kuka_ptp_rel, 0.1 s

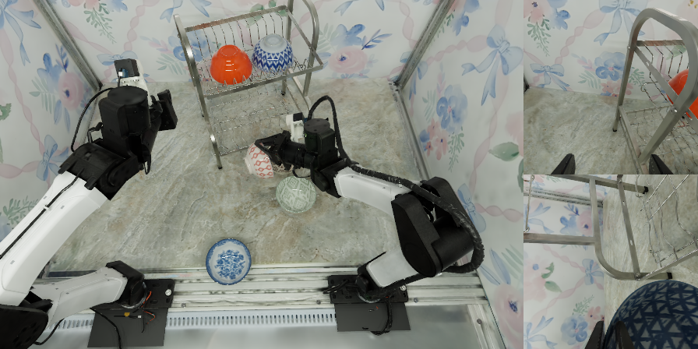R joints 28 88 44 24 -30 70, 349 -28 177, 49 82 -31, -1 -35 -94, 10. L joints -28 66 67 -20 -29 -16, 363 202 348, 95 3 -30, 6 -99 10, 53. Camera -105 -19 836, 48 -2 -88, -2 -100 1

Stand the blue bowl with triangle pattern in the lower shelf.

R: PTP_REL {A1 0.43, A2 0.74, A3 0.33, A4 0.43, A5 0.60, A6 1.29}
R: GRIP(0.0)
L: PTP_REL {A1 -0.03, A2 -0.05, A3 -0.06, A4 0.03, A5 -0.07, A6 -0.03}
L: GRIP(53.7)
